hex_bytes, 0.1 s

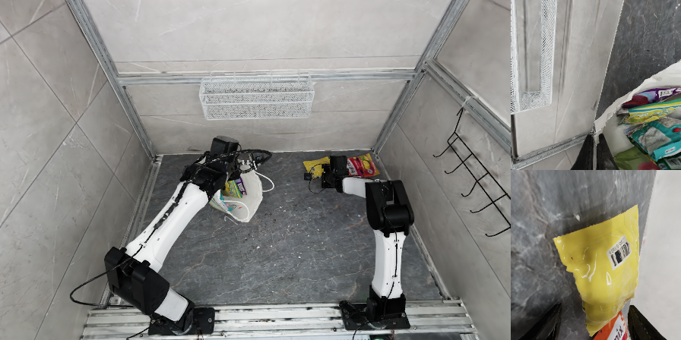R 323 867 694, -1 68 73, -1 -73 68, 62. L -88 579 531, 6 57 82, 23 79 -57, 3. Camera 903, -1 77 64, 100 1 0

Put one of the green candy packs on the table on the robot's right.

8517D875781F84D846540800800800800800800FFF
